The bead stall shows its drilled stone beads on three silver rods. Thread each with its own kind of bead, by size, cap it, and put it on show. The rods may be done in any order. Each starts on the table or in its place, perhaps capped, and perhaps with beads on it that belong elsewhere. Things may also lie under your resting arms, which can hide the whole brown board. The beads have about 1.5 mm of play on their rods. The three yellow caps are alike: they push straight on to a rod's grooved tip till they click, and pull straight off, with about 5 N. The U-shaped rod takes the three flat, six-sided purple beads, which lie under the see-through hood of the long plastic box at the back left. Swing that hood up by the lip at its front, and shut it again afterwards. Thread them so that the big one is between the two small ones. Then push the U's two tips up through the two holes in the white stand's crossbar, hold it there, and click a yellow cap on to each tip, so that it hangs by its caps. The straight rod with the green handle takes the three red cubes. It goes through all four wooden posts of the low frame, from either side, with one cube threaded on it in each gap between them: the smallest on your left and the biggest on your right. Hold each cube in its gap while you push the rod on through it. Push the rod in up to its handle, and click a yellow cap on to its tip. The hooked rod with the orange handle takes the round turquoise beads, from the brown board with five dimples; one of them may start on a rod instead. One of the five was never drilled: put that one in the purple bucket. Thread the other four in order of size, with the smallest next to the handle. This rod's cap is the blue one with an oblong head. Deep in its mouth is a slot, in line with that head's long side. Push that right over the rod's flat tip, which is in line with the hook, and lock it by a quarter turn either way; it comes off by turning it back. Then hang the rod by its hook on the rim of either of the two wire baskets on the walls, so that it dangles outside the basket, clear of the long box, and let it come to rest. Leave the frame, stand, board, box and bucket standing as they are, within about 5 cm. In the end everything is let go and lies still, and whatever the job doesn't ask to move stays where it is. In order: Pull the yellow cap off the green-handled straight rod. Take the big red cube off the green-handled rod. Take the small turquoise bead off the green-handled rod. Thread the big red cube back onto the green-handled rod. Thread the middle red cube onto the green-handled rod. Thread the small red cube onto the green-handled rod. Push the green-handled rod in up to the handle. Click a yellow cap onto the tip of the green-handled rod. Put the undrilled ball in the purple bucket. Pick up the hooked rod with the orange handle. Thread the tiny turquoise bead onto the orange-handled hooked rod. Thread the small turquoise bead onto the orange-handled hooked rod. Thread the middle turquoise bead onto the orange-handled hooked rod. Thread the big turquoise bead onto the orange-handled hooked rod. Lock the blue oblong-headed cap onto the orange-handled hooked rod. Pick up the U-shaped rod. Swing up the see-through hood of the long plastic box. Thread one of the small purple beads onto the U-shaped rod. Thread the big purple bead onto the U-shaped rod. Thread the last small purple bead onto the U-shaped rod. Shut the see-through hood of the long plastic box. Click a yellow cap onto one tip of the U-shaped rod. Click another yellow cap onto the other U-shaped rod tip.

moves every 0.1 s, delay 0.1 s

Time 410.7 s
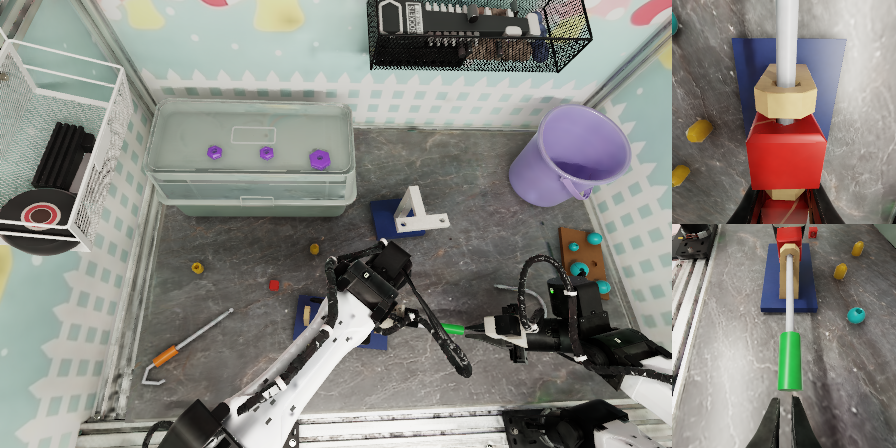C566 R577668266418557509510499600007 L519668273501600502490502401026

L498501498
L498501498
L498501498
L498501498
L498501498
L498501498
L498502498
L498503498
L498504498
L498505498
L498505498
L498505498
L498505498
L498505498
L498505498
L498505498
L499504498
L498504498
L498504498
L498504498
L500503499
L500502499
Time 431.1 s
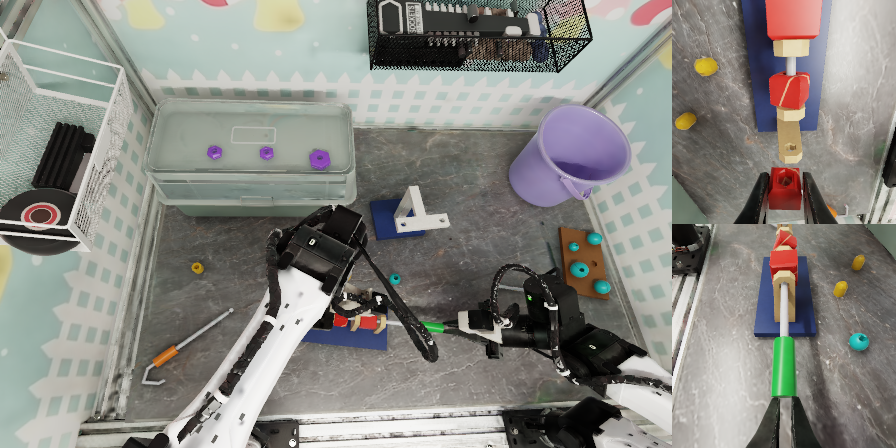C566 R565667268418556510511499599007 L502655276498600497488497401020

L504498496504498499490
L503500496504499499490
L504500498505499498490
L505499500506499498490
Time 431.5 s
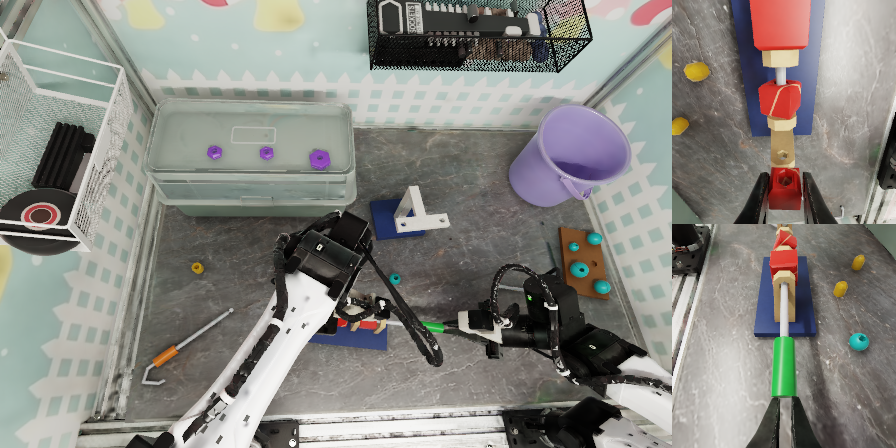C566 R565667268418556510511499599007 L503656274497600496488495401020

L504497502506499497490
L503495503506499497490
L502493504506499498490
L501492503505499498490
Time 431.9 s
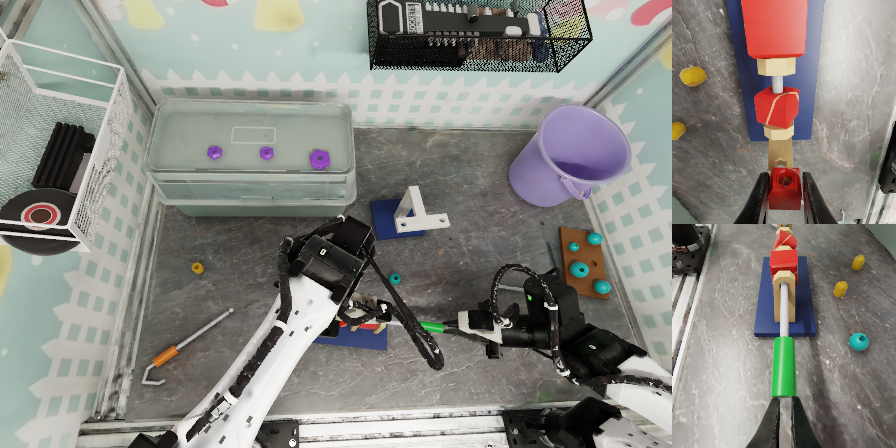C566 R565667268418556510511499599007 L504658274497600496488496401020

L501492503505499498490
L501492503505499498490
L501493503505499498490
L501496502503499499490
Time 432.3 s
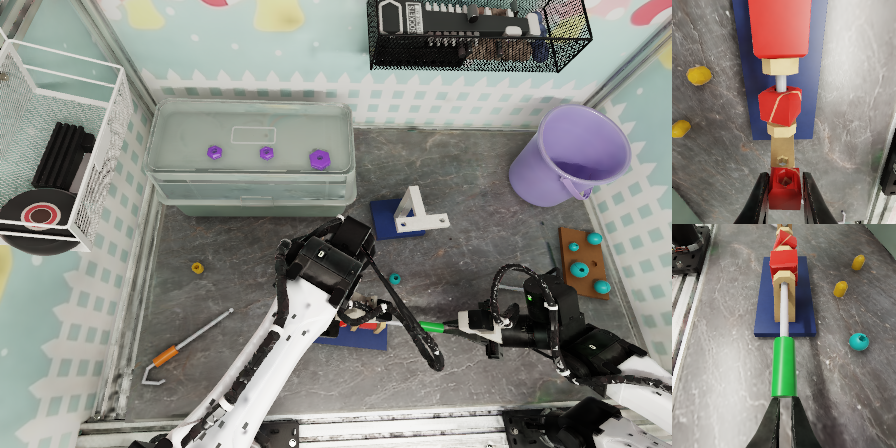C566 R565667268418556510511499599007 L504656274499600499488499401020

hold
hold
hold
hold
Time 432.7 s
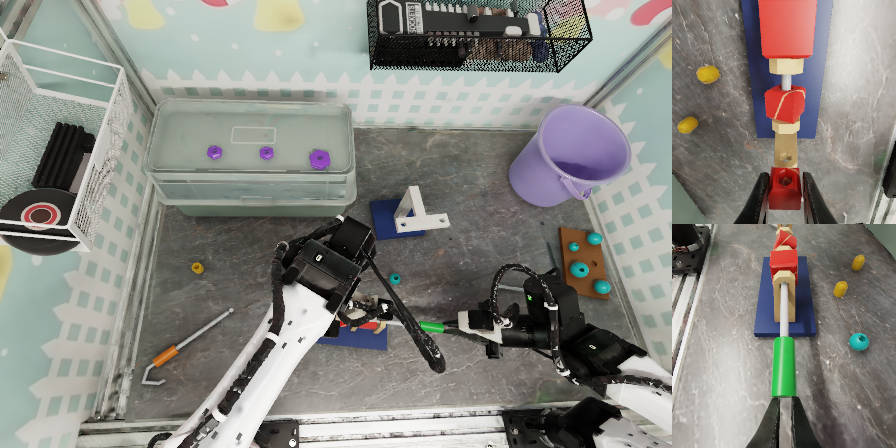C566 R565667268418556510511499599007 L504655275499600501489501401020

L500510500
L500517500
L501521500
L502519502
L503515504
